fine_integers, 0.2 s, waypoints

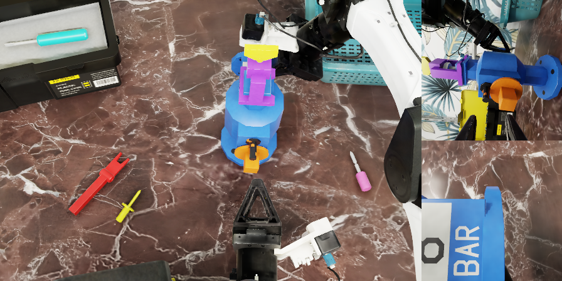R 481 -100 93, 2 54 -84, 100 -6 -1, 9. L 247 -63 129, 100 -6 2, 2 -9 -100, 33. Camera 7 -2 857, 41 1 -91, 0 -100 -1
48069,-10047,9272,-19561,-18401,-5660,891,24716,-6264,12909,-12291,11941,-13271,3303

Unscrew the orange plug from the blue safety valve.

48088,-10096,9286,-19597,-18521,-5674,0,26554,-6120,10519,-11727,12554,-12452,3366
